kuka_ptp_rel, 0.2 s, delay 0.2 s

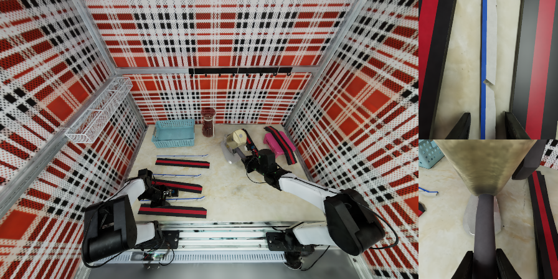R joints 22 84 40 10 -4 -4, 377 -141 114, 73 36 -58, 45 -89 0, 24. L joints 17 80 32 -47 24 105, 175 286 15, 3 -42 -91, -100 -6 -1, 38. Camera -43 58 798, 64 1 -77, 1 -100 0

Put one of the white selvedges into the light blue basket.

R: PTP_REL {A1 0.02, A2 -0.02, A3 -0.07, A4 0.06, A5 0.01, A6 0.01}
R: GRIP(0.0)
L: PTP_REL {A1 -0.04, A2 0.01, A3 0.01, A4 0.00, A5 0.00, A6 -0.05}
L: GRIP(38.1)
